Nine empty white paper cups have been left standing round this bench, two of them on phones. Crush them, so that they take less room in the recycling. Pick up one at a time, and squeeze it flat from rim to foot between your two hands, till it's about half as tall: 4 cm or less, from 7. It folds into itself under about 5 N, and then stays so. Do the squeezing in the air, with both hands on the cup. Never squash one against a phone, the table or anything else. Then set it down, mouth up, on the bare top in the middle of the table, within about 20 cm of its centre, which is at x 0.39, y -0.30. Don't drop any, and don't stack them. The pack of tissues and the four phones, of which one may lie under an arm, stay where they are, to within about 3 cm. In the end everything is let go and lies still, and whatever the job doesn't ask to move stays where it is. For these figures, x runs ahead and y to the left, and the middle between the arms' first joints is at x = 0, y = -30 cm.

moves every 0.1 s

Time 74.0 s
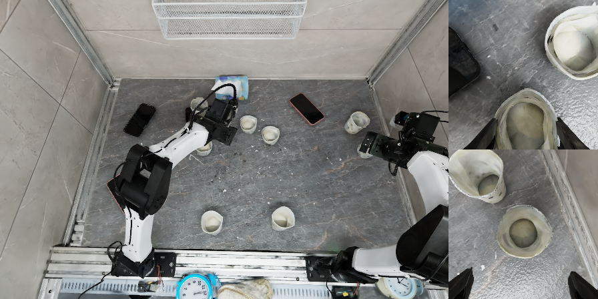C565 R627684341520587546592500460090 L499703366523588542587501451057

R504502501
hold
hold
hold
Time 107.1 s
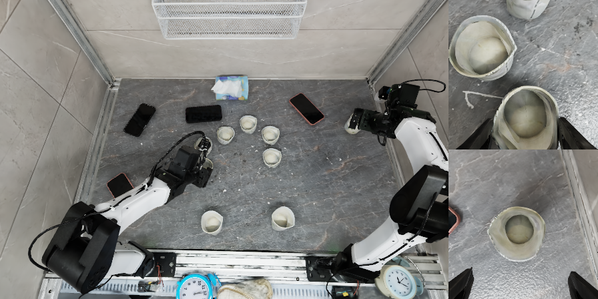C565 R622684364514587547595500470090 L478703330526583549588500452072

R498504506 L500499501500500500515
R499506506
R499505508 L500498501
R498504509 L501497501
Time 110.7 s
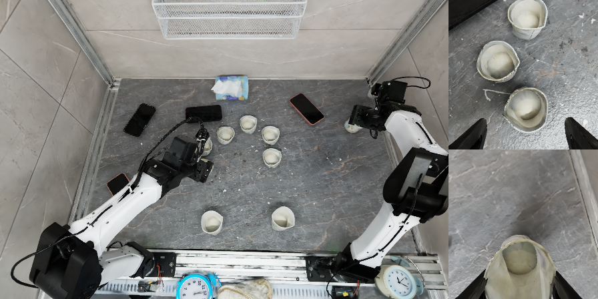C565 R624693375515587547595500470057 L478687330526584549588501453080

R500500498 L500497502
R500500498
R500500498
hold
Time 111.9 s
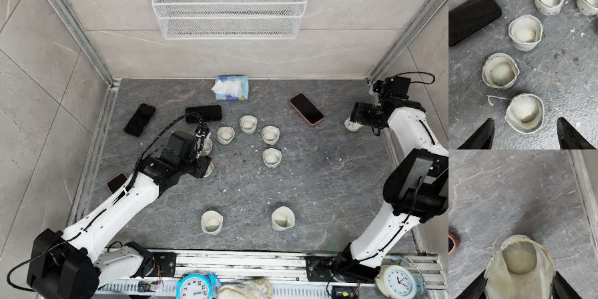C565 R622689375510588547596504471057 L480680332530580552587499450062

R452451478502494526500 L520468499509519485482
R436448469504494532500 L523479499509522483487
R422453464505493535500 L527485500511525481481
R414464460504493537500 L529490499512526480488
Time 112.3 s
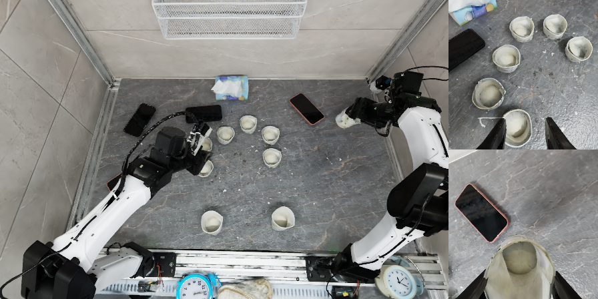C565 R607675368486585551593529476057 L485673332551569551576491436038

R407476460502491539500 L530488498514527479482
R407481462502491540500 L532483500516528477488
R411477465504492540500 L532482501516528477482
R413471468506493540500 L532484500516528477487
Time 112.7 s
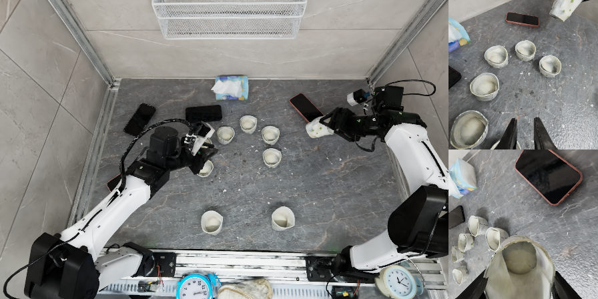C565 R580673356454575548578559482057 L492669333575550544558485420015

R414466470508493540500 L531485498516529477493
R415464471508493540500 L529483497516529477500
R416463471508492539500 L527482497517528477500
R418462472509492539500 L526481495517527477500
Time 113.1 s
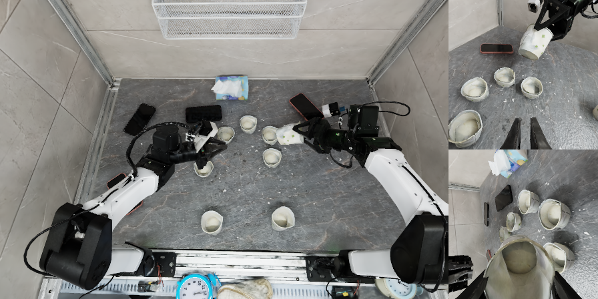C565 R553669346429553547554583487057 L501667335592527529534487407012

R426461475509493536500 L523481493515525479500
R434461478509494534500 L520482492514523481500
R448460484510496528500 L515483492512520484500
R459462487510497524500 L513483493511517486500
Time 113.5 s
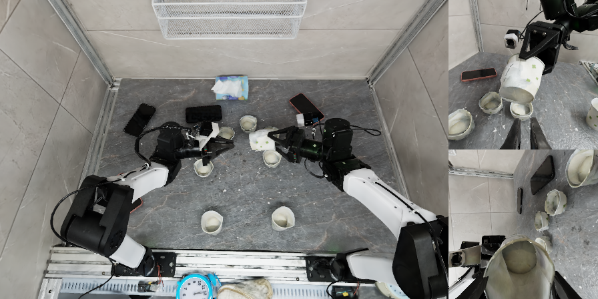C565 R532665339415531543529595491057 L506664334599508514515492401012

R477466492510499517500 L509484494508512491500
R491474497508500511500 L505486495506508494500
R500482499507501507500 L503491495504505497500
R501488498506500504500 L503497497502504498500
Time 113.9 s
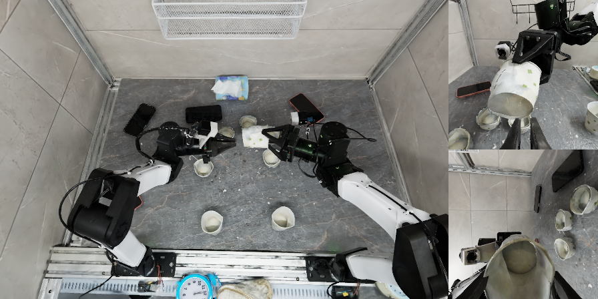C565 R527659339412520544520598494057 L507661334600501509509497400012

R502492497505500503500 L502500498500503499500
R502495496504500502500 L502501498499503500500
R502496496504500501500 L502503499
R501494497504500501500 L502504500
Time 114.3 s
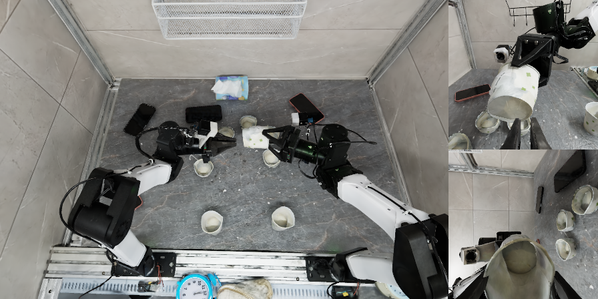C565 R527659338412518544518598496057 L507659333600500506506499400012

R501493499503500501500 L501504500
R501495499 L501504500
L501502499
hold
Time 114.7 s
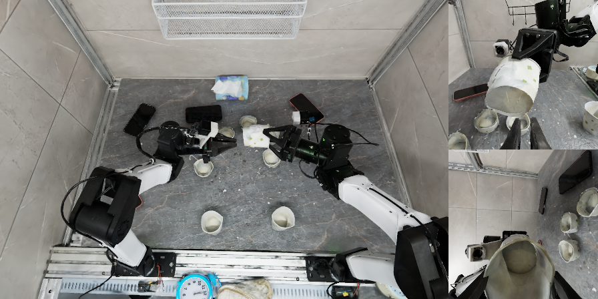C565 R527657338412516545517599499057 L507660333600500505505498400012

R500502499
R500502500
R500502500
R500502499
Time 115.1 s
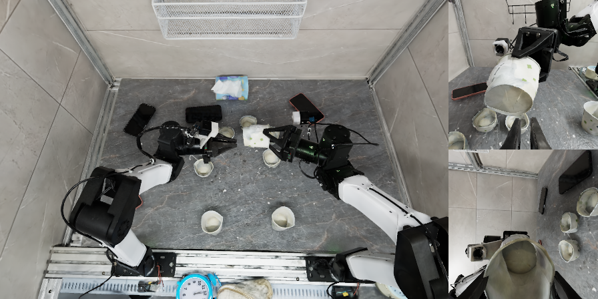C565 R527657338412516545517599499057 L508661333600501505505497400012

R499502499
R499502499
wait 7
L500498504
R499501500 L500496508
R498501500 L500495512
R497501500 L500495514
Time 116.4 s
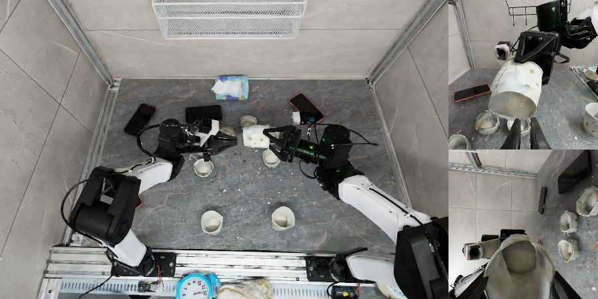C565 R527657338412516545517599499057 L508659335600500505505498400012

R497501500 L500500511
R493502500 L504503507
R490503500 L507503505
R488505500 L509501505
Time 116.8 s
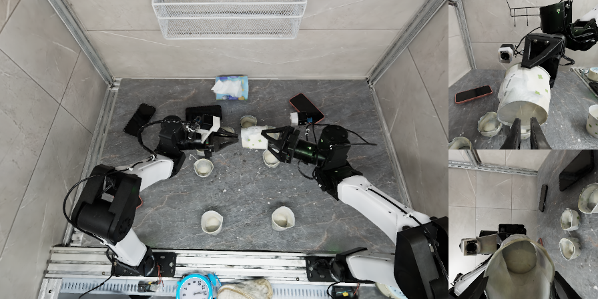C565 R525657337411516543517599498057 L509658336600500505505498400012

R487506501 L511499505
R488506502 L512500505
R486507503 L513500505
R483507500 L516499503
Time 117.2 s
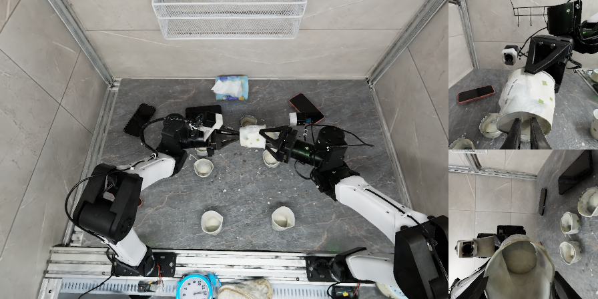C565 R524657338413516547517598498057 L511658338600501508508497400012

R479508497 L519498500
R481506496500497500500 L518498498
R481506495501496500500 L517497498
R480506495501496500500 L517497498
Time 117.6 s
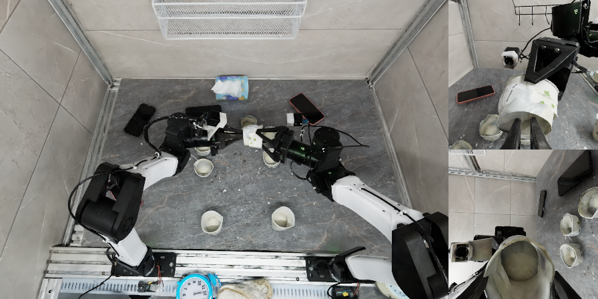C565 R522658339414516549517598498057 L513658339600502508508496400012

R480505494501495500500 L517497497
R479505494500495500500 L517496497502502499500
R479505494500495500500 L518495498502502499500
R479504494500495500500 L517494498502502499500
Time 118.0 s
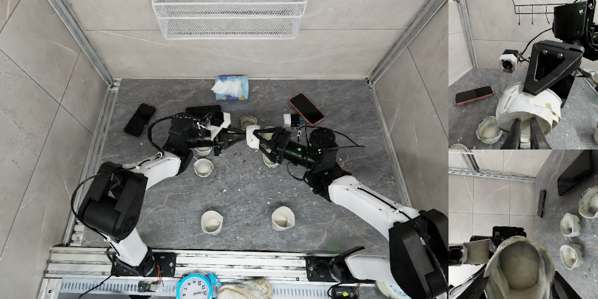C565 R520659339415517549518598497056 L516658339600502508508495400012

R481503494501495500500 L515494498502502499500
R482502493501494500500 L513494497502503499500
R481502492501493500500 L512494496503503499500
R481502491500493500500 L512494496503503499500
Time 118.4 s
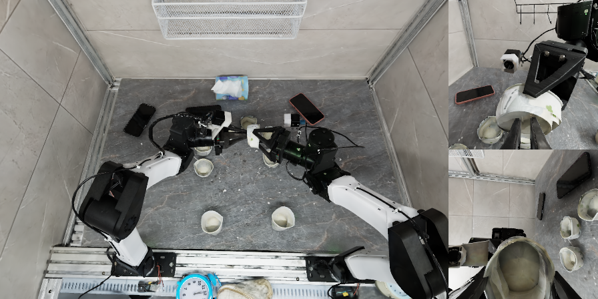C565 R520659339416517551518598497056 L516658340600503509509494401012

R481502491500492500500 L512494495503503499500
R481502491500492501500 L512494495503503498500
R481502491500492501500 L512493495503504498500
R481502491500492501500 L512493495503504498500
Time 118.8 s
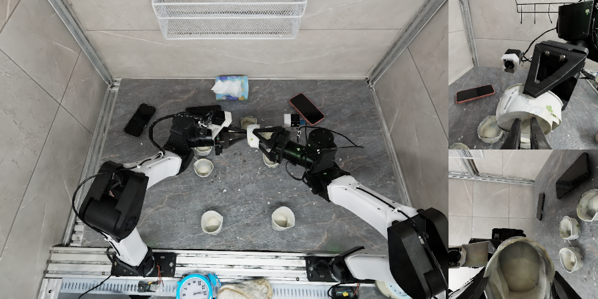C565 R520660340416517551518598497056 L516659340600503509509494401012

R481501490501492500500 L512493494504504498500
R481500490501492500500 L512492494504504498500
R481500490501492501500 L512492494504504498500
R488500492501492501500 L501495495504504498500
R494499495501492500500 L490498495504504498500
R500499497501492500500 L480502496504504498500
R507499500501492500500 L471505497503503498500
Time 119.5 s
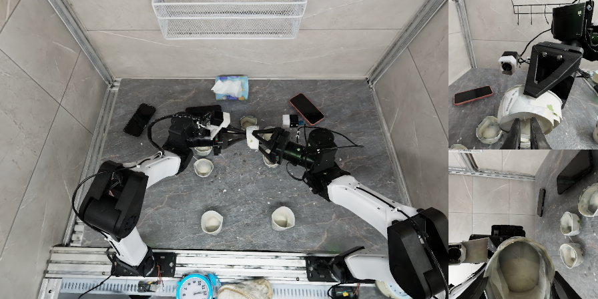C565 R520660338413517547517598496056 L514659339600502507507496400012

R511505497503494491500 L470512487503505505500
R512511494506495482500 L473515474504508511500
R511515486508494473500 L475519454506513520500
R512513483511493468500 L472521441507517526500
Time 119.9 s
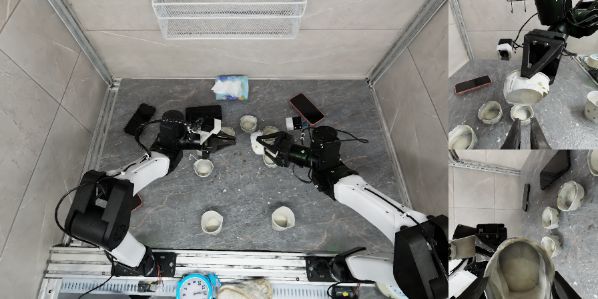C565 R525665336416531544533594497056 L506662334599512503502502400012

R514516482511493464500 L467530434506519531520
R516524481510494461500 L461538427504521537520
R517529480509494460500 L455543416504522542534
R520530481508495459500 L450542406505524546524
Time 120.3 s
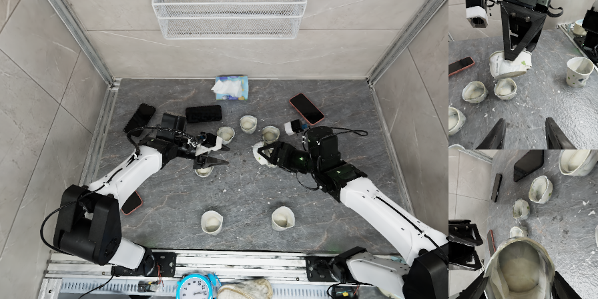C565 R528671329428555542563577506056 L500669323593536493490507401048

R522527483509495459500 L446539400506526548536
R523523484510495459500 L446537400506527547524
R524522485510495459500 L451534411503525542527
R525522486510495459500 L455536424500520538515
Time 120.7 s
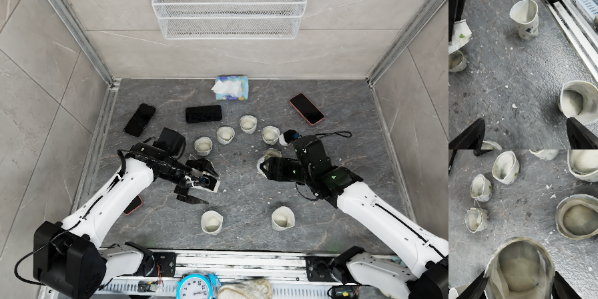C565 R533681321450577541586548515056 L487677299567572482464511407087

R524531489510496460500 L461533441498514532508
R524539492511496461500 L467527452498511526500
R521547496509498467500 L476517469497506517500
R520556498506499471500 L483511480496503511500
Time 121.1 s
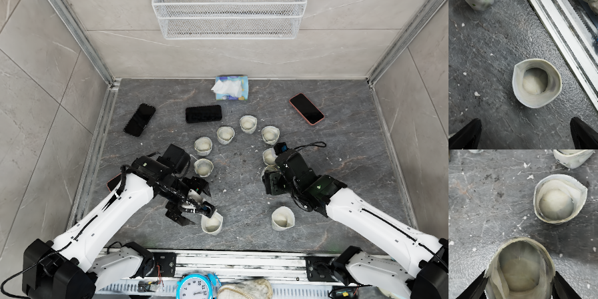C565 R537692316475586544596516522056 L480683288547586479452505412091

R515546504506500480500 L488508487495501507500
R508532509507500487500 L491506488495500504500
R502514511507500493500 L493505488494500503500
R499505510506500496500 L494505487494500502500
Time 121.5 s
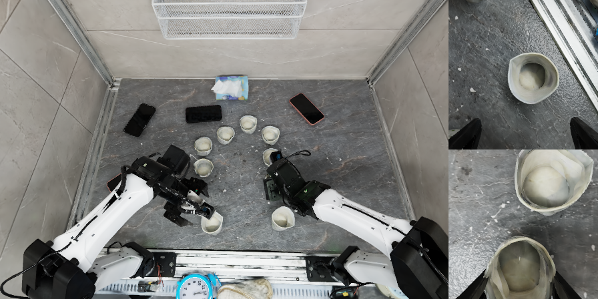C565 R540702316486588546597504523056 L478684287545587479452503412091

R499502507504500497500 L495503489495500502500
R501503505502500496500 L497502492496500501500
R502504503501500496500 L499500496
R502504502501499496500 L500500498
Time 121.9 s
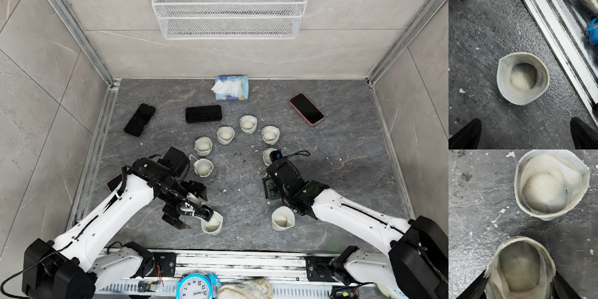C565 R540702317487587547597503522056 L477685285543587475452499413091

R501503502501499497500
R500501502
hold
hold
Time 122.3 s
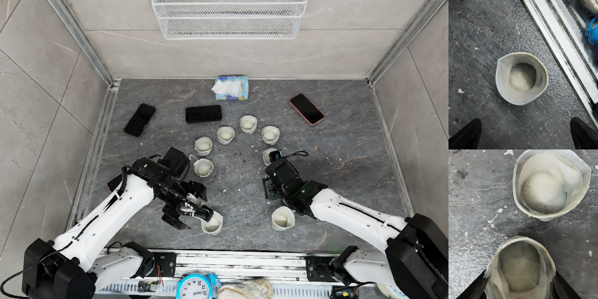C565 R540703317489587548597500523056 L477685285543587475451499413091

hold
hold
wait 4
R499499500500500500524 L503501500
R499499500500500500524 L505503499
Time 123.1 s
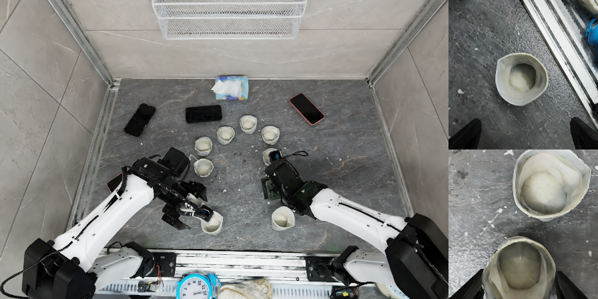C565 R540703317489587548597500523065 L477685285543587475451499413091

R499499501500500500515 L506504499
R500498501 L508505499
R500498501 L509505500
R500497501 L508504501
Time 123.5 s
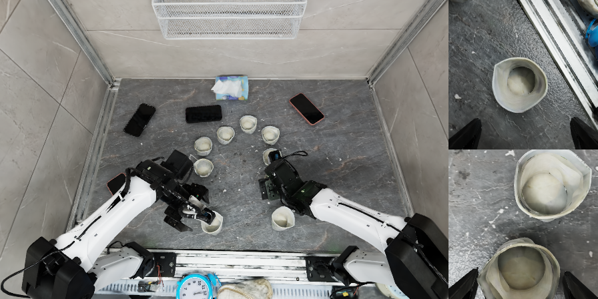C565 R540703317489587548597500524079 L478686284543587474450499413091

R500495500 L508504501
R501493500 L508505501
R502492499 L508505501
R502490498 L509505501
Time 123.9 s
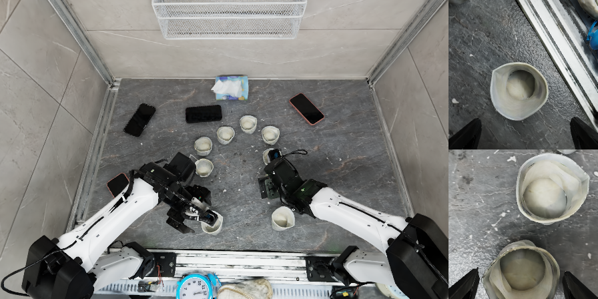C565 R539702318488587548597500524079 L480688283542587474450498413091

R502489498 L509505501
R502488498 L508506500
R502486498 L508506500
R503485498 L509506501
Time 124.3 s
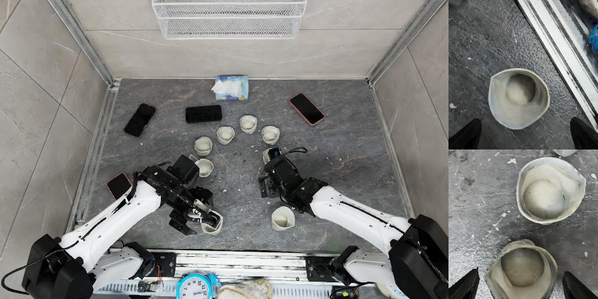C565 R539700318489587547597499524079 L482689282542587474450498413091

R503486498 L509505501
R503486498 L509506501
R503486498 L508507501
R502486498 L508506501
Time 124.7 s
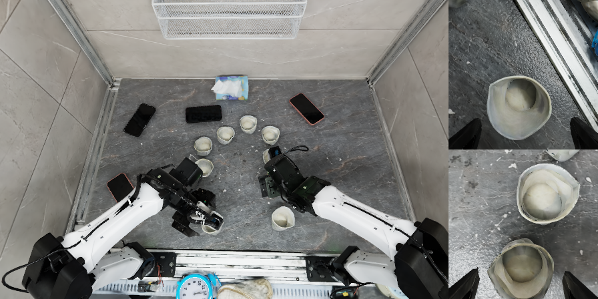C565 R539697318489587547597499524079 L483691281543587474450498413091

R502485498 L508506501
R503485498 L509506501
R503485497 L508507501
R503485497 L508507501
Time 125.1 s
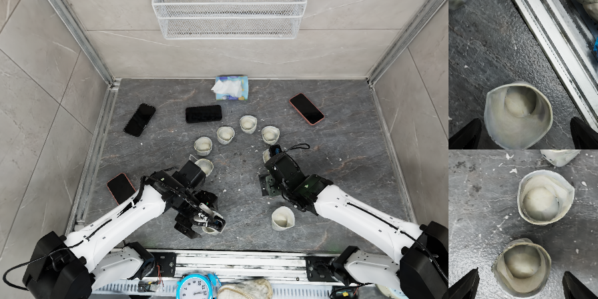C565 R539695318489587547597500524079 L485692279543587474450498413091

R503485497 L508507502
R503486497 L508506502
R503486497 L508505503
R503485498 L507505503
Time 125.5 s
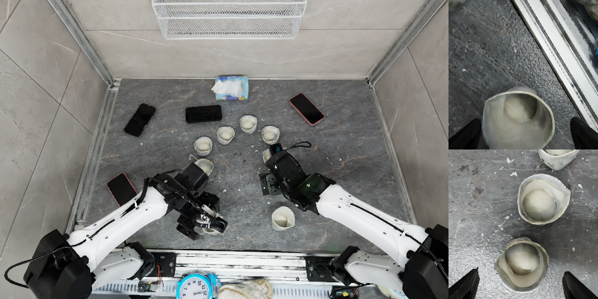C565 R539692318489587547597499524079 L486693279543586474450498413091

R502486498 L506504503
R502485498 L504504503501498501495
R503485497 L504503503501499501495
R503485497 L503503504
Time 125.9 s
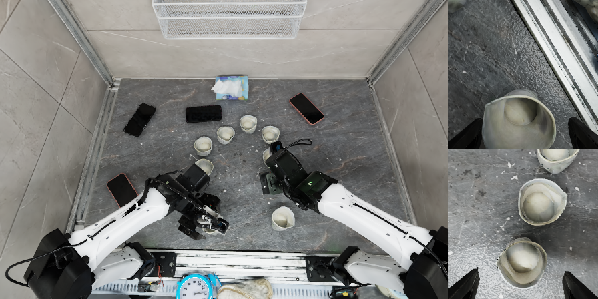C565 R539689318489587547597499524079 L487694278543586474450498413087

R503485497 L503503504501499501490
R503485497 L502502505501499501490
R503486497 L502502504502499500494
R503488497 L501499504502499500475
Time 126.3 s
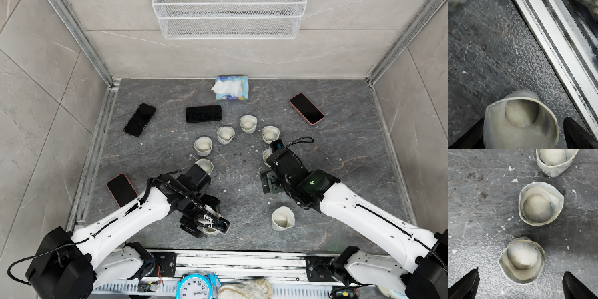C565 R539687318489587547597499524079 L488694279543586474451498413072

R503491497 L501497503502499500475
R503492497 L499497502501499501486
R503493497 L499497502501500501495
R503492498 L499497502501500501495
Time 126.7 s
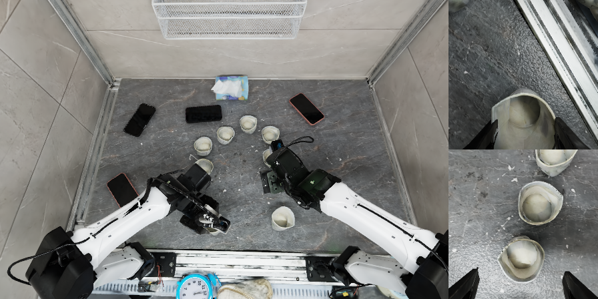C565 R539687318489588547597499524079 L488694279543586474452498413057

R502492498 L499497502
R502493498 L499497502501500501506
R501496499 L499497502
L499497502
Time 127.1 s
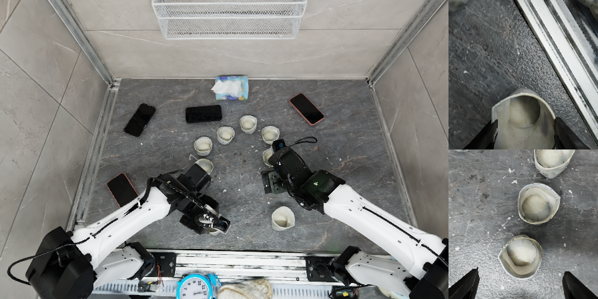C565 R540685318489587548597500524079 L488694279543587474452498413057

L500497502
L500498501
hold
hold
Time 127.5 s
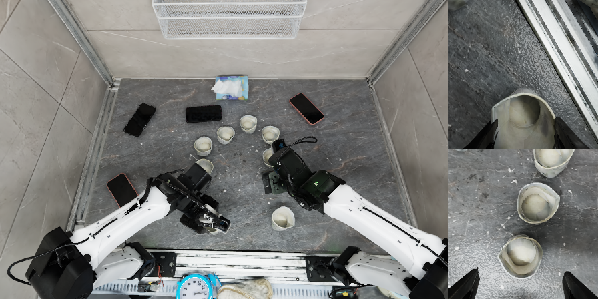C565 R540685317489587548597500523079 L488694279542587475452498412057

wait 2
R499490501501500501491 L501489501498498498500
R499480501501499502491 L501478501496495497500
R495470504504494505486 L502463506491488493500
R492466505506490508491 L502453508485483490500
